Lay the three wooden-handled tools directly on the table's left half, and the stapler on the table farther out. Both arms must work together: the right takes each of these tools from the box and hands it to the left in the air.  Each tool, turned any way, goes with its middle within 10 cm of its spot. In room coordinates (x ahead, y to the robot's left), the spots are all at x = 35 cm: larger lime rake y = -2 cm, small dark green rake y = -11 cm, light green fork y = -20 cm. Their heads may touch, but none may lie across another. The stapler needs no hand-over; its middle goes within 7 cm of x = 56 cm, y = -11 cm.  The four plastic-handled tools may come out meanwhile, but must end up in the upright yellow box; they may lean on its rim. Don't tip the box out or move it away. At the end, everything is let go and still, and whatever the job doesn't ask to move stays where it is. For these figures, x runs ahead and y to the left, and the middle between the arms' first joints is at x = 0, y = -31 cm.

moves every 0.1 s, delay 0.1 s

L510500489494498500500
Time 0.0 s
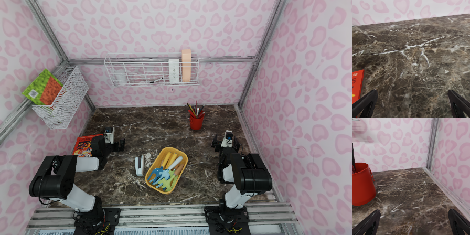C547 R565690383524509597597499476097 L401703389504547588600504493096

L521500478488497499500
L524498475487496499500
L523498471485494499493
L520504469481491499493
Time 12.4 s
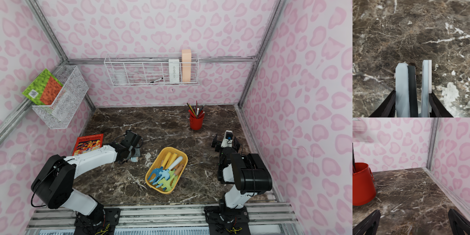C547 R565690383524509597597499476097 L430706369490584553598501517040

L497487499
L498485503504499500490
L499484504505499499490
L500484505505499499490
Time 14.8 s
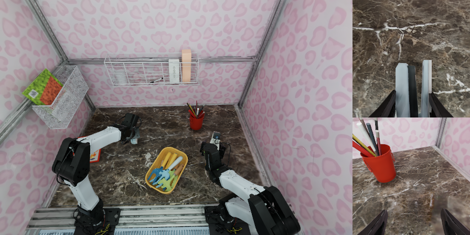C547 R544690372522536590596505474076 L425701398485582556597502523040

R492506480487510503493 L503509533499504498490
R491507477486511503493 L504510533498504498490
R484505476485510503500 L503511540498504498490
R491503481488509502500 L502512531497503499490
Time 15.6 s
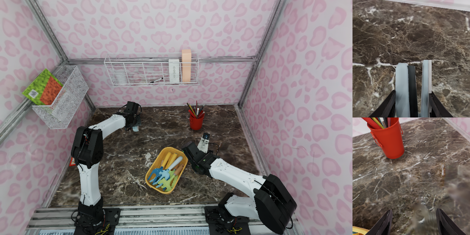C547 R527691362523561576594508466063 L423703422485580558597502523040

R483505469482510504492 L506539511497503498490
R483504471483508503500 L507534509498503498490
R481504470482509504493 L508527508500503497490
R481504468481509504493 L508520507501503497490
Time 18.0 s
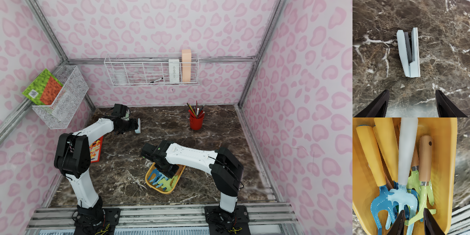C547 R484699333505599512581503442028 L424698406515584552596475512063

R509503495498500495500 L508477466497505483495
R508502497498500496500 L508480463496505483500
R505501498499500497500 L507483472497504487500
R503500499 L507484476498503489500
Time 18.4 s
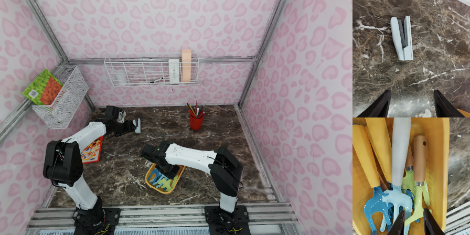C547 R486699331509599510581499442028 L424692397531581549591460509058

L507486477498503490500
L505488476497503490500
L504486478497502491500
L504486481498502492500
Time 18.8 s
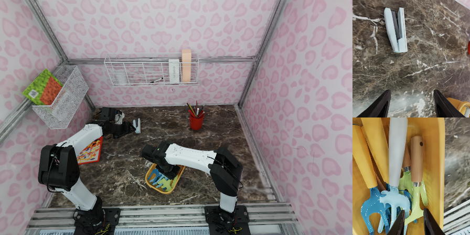C547 R487699331510599510581498442028 L425690393538579548588453508058

L505488481498502493500
L504490481498502493500
L504489481498501493500
L503490483498501494500
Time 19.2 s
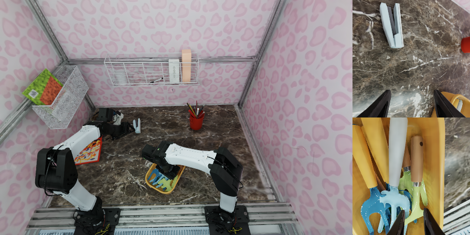C547 R487699331510599510581498442028 L426689390543578546586449507058

L503490486498501495500
L503492489499501496500
L503493490499500497500
L503493491
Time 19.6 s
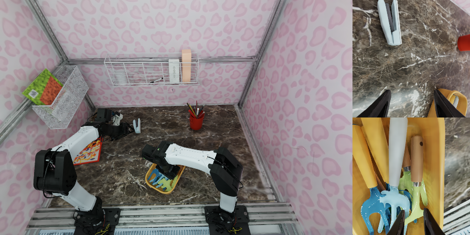C547 R487699331510599510581498442028 L426688389545577545585447506058

L502493491
L502493493
L502497495
L501500497
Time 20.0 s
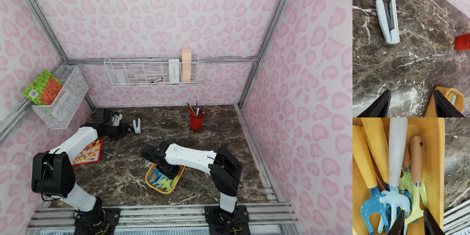C547 R487699331510599510581498442028 L426686387546576546584446506058

L500502498
hold
hold
hold
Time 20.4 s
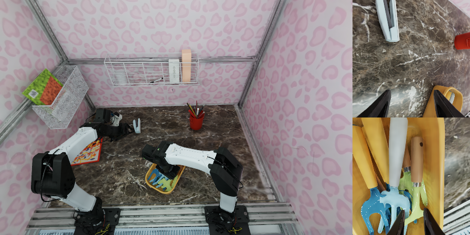C547 R487699331510599510581498442028 L426686386546576545583445507058

hold
R504514501
R509528501
R509536502
R504534505
R496524509502499504500
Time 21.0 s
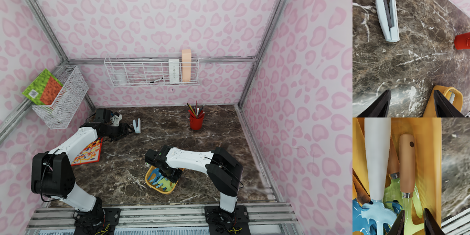C547 R491708329513599509581494442028 L426686386546576545583445507058

R496520509502499504500
R498515507501499503490
R498510506501499502490
R499507505500500501494
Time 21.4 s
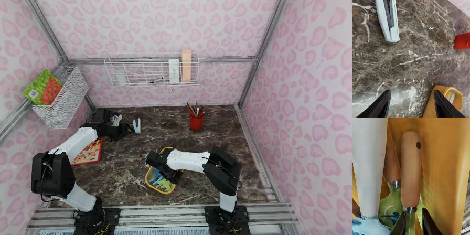C547 R489713331510599511581498442019 L426686386546576545583445507058

R501505503
R501504504500500501482
R501504504500500501482
R502504503500500500489
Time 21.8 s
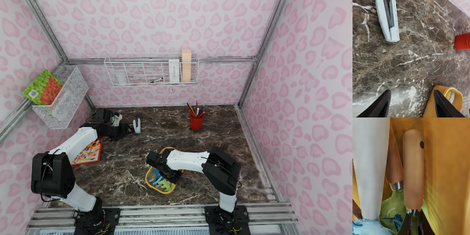C547 R489714331510599511582498442011 L426686386546576545583445507058

R502503502500500500489
R502503502500500500489
R502493502
R501483502
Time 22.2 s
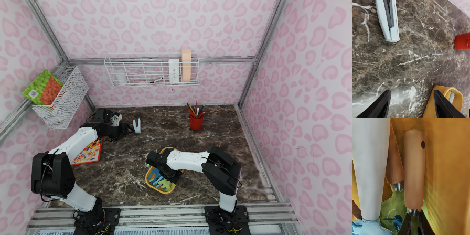C547 R489714331510599511582498443011 L426686386546576545583445507058

R501467502500499500490
R501452501500498500490
R499439500501496501490
R500433499501495502490
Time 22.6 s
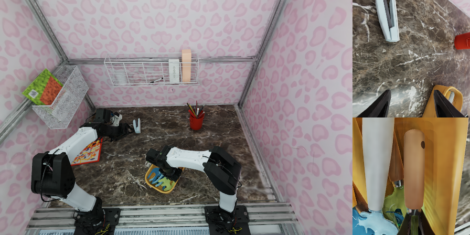C547 R489709332511599510582496443011 L426686386546576545583445507058

R503448497501496501490
R507467494499497499490
R510484492499498498490
R507488494
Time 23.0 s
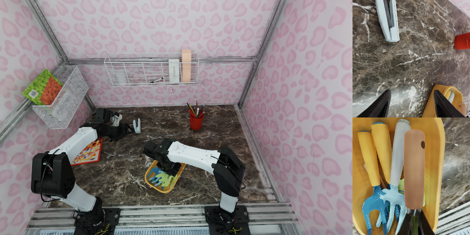C547 R488697333509599511584498446011 L426686386546576545583445507058

R504488496
R504488496
R502488497
R500490498
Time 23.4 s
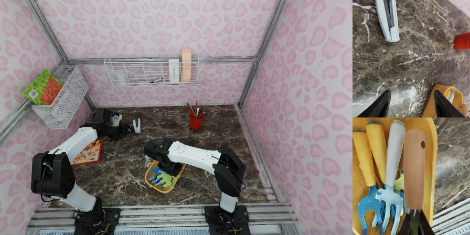C547 R490696332510599511584497446011 L426686386546576545583445507058

R498494499
R498498500
hold
hold
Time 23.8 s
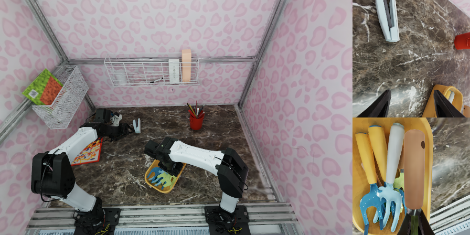C547 R490694332509599511584498446011 L426686386546576545583445507058

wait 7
R493497508503498507490
R486495516506496514490
R481493523508494520490
R480495525508492522490
R477497525508491523490
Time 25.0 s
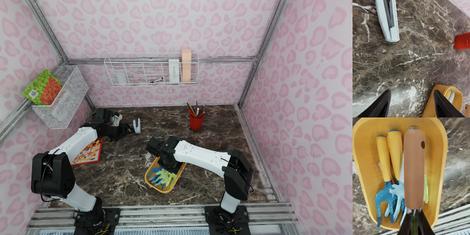C547 R487691336496598518585513449011 L426686386546576545584445507058

R473498524508490524490
R470496525509490526490
R469494526509489527490
R467491527510489528490 L508497498499503493500
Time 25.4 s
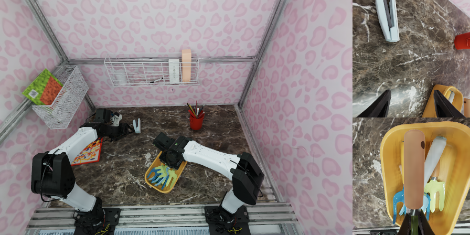C547 R482690344473593525583536457011 L426686386546576545584445507058

R465489527511489529490 L517494496497505485500
R464487527512488529490 L524491494496507478500
R464485527512488530490 L528490493494508474500
R464482528513488530490 L530491492493509471500
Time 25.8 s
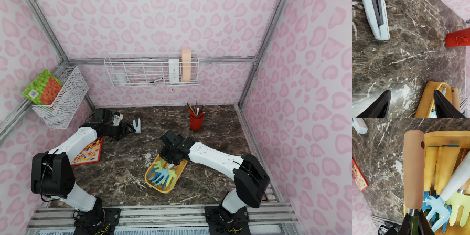C547 R477690350454584529577554465011 L430684386556571543577437504058

R465480528514488531490 L531490491492509470500
R465478527514487531490 L531489491492510470500
R465479527515487531490 L531486491493510470500
R465480527515487531490 L531485492494510469500
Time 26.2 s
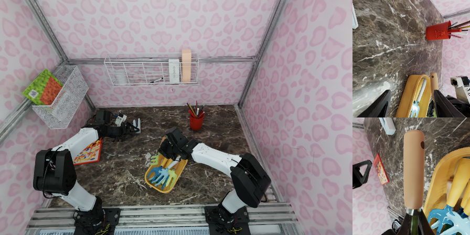C547 R471687358434568533563574475011 L438682384575556535559419502058

R466482526515487531490 L532485491493510469500
R468479524515487530490 L536488496494509474500
R471477521515488529490 L539490500496508479500
R476475516513489525490 L537492501497506485500
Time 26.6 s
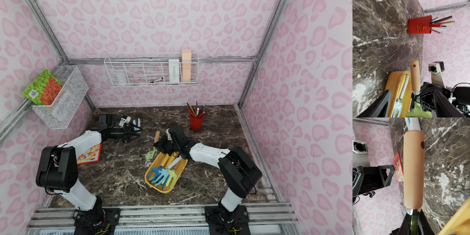C547 R463686366418548532545588486011 L446680383589537527537407504058

R484478508511491519490 L531494503498504489500
R490482503508493513490 L524496504499502493500
R493487500506494510490 L520499505499501495500
R496493499504495507490 L516502503498501497500
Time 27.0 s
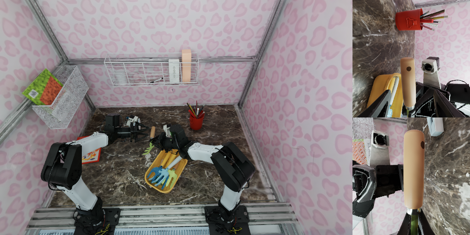C547 R458681369411533531532594494011 L456679383593528524528404502058

R497496499503495505490 L513504504
R498499499503496504490 L511506504
R498500499503497504490 L510505504
R498498499503498503490 L510505504
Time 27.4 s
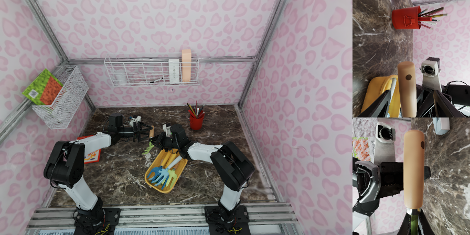C547 R458681369409530529530595496011 L459680384594527523527404503058

R498496500503498503490 L510504504
R499493501502499502490 L509504505
R500496502 L507504504499499500460
L504503504499499500460
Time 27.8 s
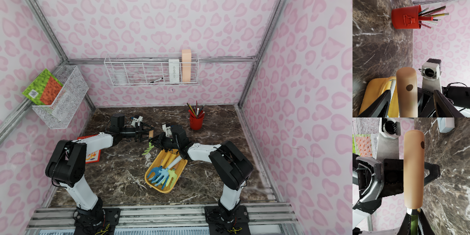C547 R458681368408527528528596498011 L461680384594527523527404503049

L503501503499499500460
L504500502499500499478
L504500502499500499479
L503500502499500499479
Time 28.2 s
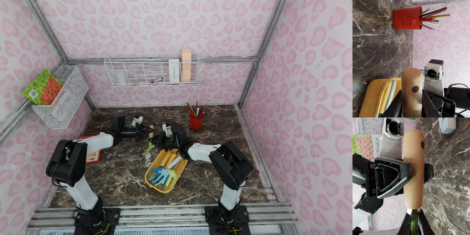C547 R458680369408526528527596499011 L461681385593527523527404504022

L503500502
L502499501
hold
L501498501
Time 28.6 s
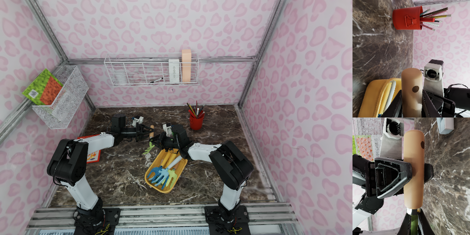C547 R458680369408527528528596498011 L462681385594527523527404505022

L501498501
L501498501
L501498501
L501498501
L501498500
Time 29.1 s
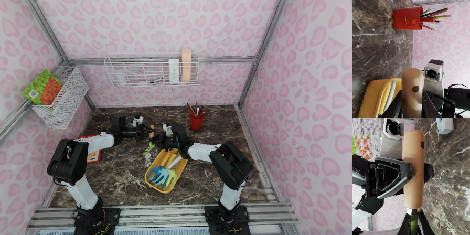C547 R458680369408527528528596498011 L462681385593527523527404505022

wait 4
R499499499500500500528
R499499499500500500528
R499500499500500500522
L496500501
R502502500 L495500502
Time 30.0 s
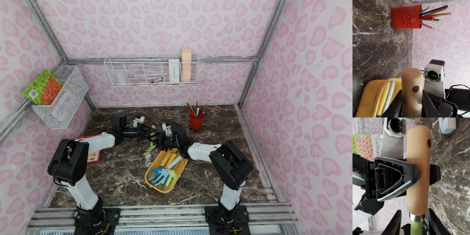C547 R458680369408527528528596498038 L464681384594527522527404504022

R501502500 L495500501
R510502495498503497500 L482500499500500504490
R519502490497504494500 L467499497500500507490
R525501485496505492500 L459498494500501508490
R526503482494508488500 L460502490500503514490
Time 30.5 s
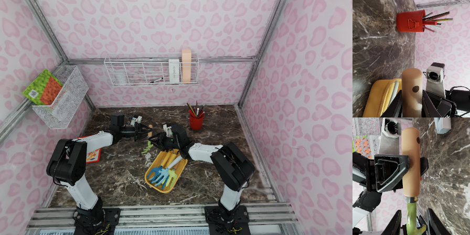C547 R460680368409530529530595496038 L457682387592531525530405505022

R523508481492511484500 L465509487498505519490
R522517479489513480500 L466516486496506524490
R522524477487513477500 L464525486494505528490
R524524479487515476500 L461533485492503530490
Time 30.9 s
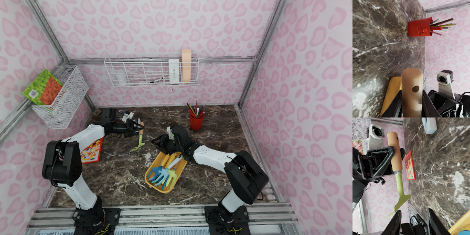C547 R465680361418545534543589487038 L444679389584547527549413500022

R525520482487516476500 L459540485490503531490
R525515482488516477500 L458540484490503531490
R527513482488517477500 L457536486491503531490
R529514481488517477495 L456533486491502530490
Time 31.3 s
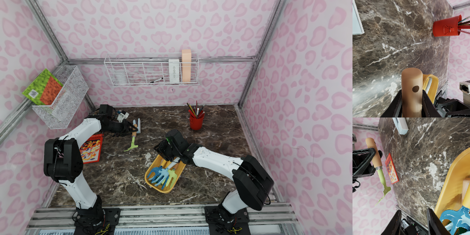C547 R468684355432563537557578474038 L434686389570567525569428502022

R530515480488517477495 L456531487491502530490
R531515480488518477500 L455531488491502531490
R531515479489518476500 L455530489492502531490
R531516479488518476500 L454529489492502531490
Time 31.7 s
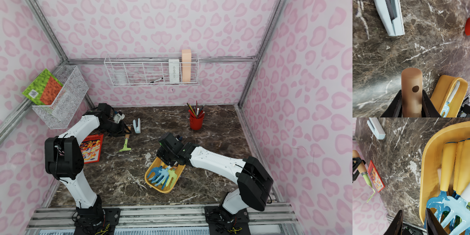C547 R473686348452579537567560458033 L421693390545586523588453503022

R532519479488518474500 L453528489492501531490
R534520479487518474500 L453528491492501531490
R535519478488517474500 L452528491492501531490
R534525482489516476500 L458536491492500527490
